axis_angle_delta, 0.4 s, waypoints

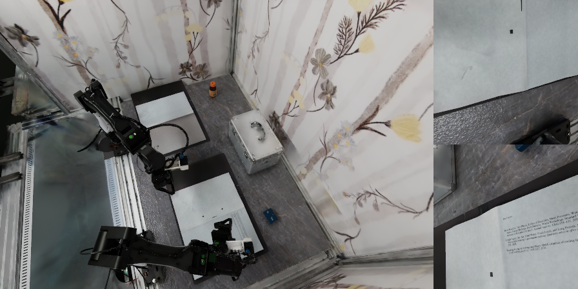R 336 -361 108, 66 43 -61, -15 -73 -67, 85. L 183 -122 172, 20 -55 -81, -8 -83 54, 71. Camera 229 -466 1012, 20 46 -86, 92 -40 0

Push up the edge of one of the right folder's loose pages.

right position: 1.6 -8.2 -1.2; rotation: 0.36 -0.71 0.61 6.2; gripper: 9.4
left position: 0.2 -13.3 0.2; rotation: -0.92 0.40 0.07 11.2; gripper: 7.5
